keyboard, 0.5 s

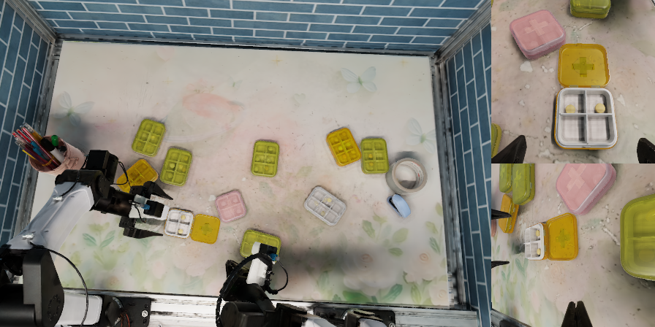R -36 876 -46, -46 66 59, 72 67 -18, 1. L -209 888 75, 73 66 -19, -22 -4 -98, 88. Camera 948, 0 97 23, 100 0 0

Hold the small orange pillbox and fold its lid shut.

R> d1 L> a5 f8 s13 k2 q1 l1
